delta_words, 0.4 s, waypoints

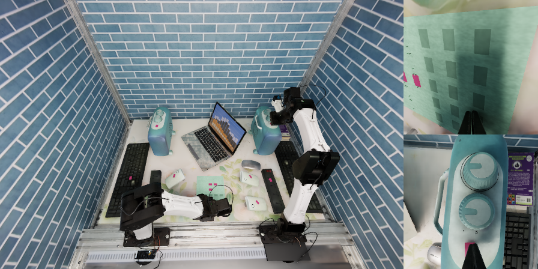R 387 638 626, -4 87 49, 100 -1 10, 0. L 26 869 260, 5 91 42, 3 42 -91, 0. Camera 884, 0 77 64, 100 0 0

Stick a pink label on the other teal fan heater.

R left 2 down 15 near 4 tipaway 0 L left 1 down 6 near 3 tipnear 2
